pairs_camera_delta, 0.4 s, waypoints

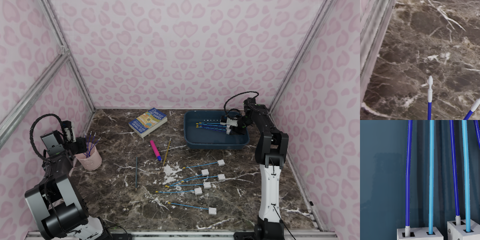R 299 61 1105, -36 43 83, 19 -83 52, 33. L -459 95 886, -5 -25 97, 98 -20 0, 20. Camera 890, 3 -66 -75

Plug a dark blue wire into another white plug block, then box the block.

R: position x=+0 y=-23 z=-60 rotation rx=-1.0 ry=+0.0 rz=+0.1 grip=-1 | L: position x=+0 y=+0 z=+0 rotation rx=-0.4 ry=+0.4 rz=-0.2 grip=+1
